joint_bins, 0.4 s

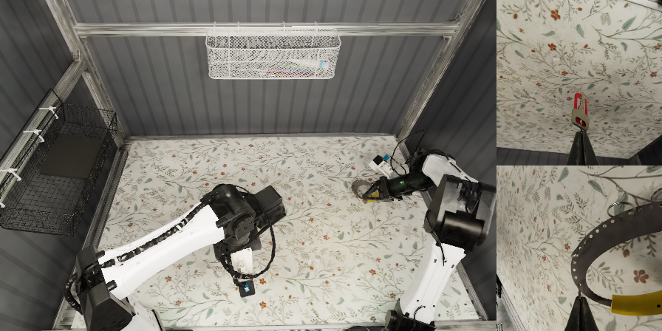R joints -21 124 94 -67 -43 -34, 401 -331 75, 15 67 -72, 24 -73 -64, 2. L joints -58 89 89 -86 -10 110, 173 89 203, 16 4 -99, -22 98 1, 2. Camera -121 56 884, 63 0 -77, -2 -100 -1

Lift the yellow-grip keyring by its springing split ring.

128 131 131 126 128 128 0 128 128 128 128 128 128 0
